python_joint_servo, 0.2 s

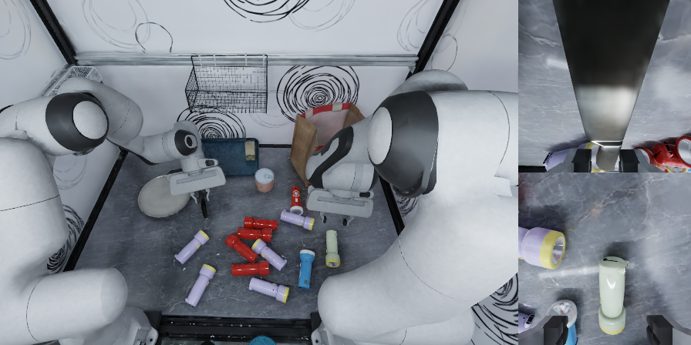R joints -4 6 1 -153 4 132 47, 314 -313 106, -45 8 -89, -14 -99 -2, 57. L joints 11 41 -24 -113 -6 110 21, 428 144 57, -69 -21 -69, 25 -97 3, 19. Camera -112 -72 878, 63 1 -78, 1 -100 0
right.servo_j([-0.074, 0.102, 0.021, -2.671, 0.074, 2.306, 0.813])
right.gripper.move(0.057)
left.servo_j([0.198, 0.723, -0.427, -1.968, -0.100, 1.918, 0.375])
left.gripper.move(0.019)

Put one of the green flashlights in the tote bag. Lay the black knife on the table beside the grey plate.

right.servo_j([-0.070, 0.091, 0.018, -2.735, 0.045, 2.368, 0.823])
right.gripper.move(0.058)
left.servo_j([0.200, 0.674, -0.420, -2.007, -0.069, 1.898, 0.374])
left.gripper.move(0.000)
